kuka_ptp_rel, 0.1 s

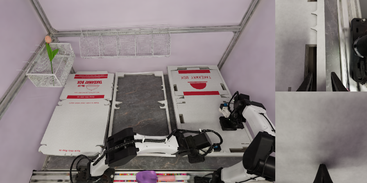R joints -16 92 67 -64 -2 -22, 272 -381 90, 2 2 -100, 8 -100 -1, 0. L joints -76 121 94 -26 5 8, 124 -228 85, 5 -59 -81, -100 -9 0, 35. Camera -93 46 876, 60 8 -79, 9 -100 -3

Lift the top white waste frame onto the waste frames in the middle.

L: GRIP(29.9)
